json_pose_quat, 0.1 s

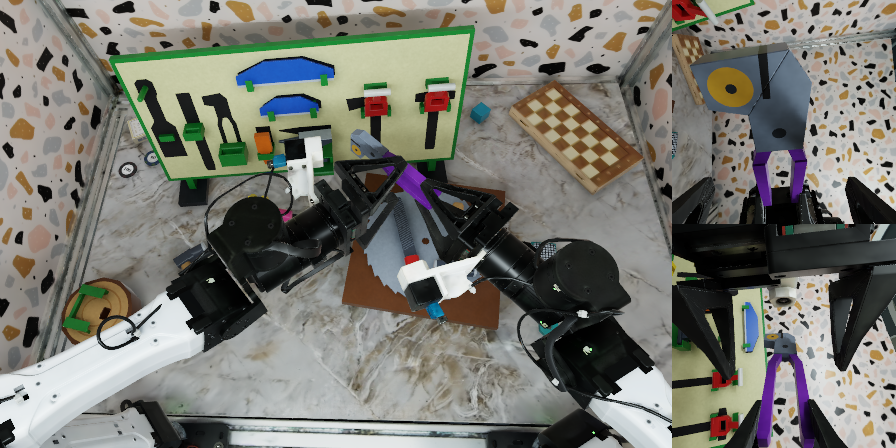R 271 -92 349, 69 72 9, -1 -12 99, 33. L 286 -48 353, 58 -81 0, -8 -6 99, 92. Camera -13 -21 860, 44 7 -90, 3 -100 -6
{"right": {"position": [0.271, -0.092, 0.349], "rotation": [0.247, 0.273, 0.616, 0.697], "gripper": 0.033}, "left": {"position": [0.286, -0.048, 0.353], "rotation": [0.661, 0.684, 0.182, 0.250], "gripper": 0.092}}

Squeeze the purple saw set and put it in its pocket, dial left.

{"right": {"position": [0.272, -0.091, 0.348], "rotation": [0.280, 0.246, 0.631, 0.680], "gripper": 0.000}, "left": {"position": [0.287, -0.049, 0.348], "rotation": [0.658, 0.687, 0.183, 0.249]}}
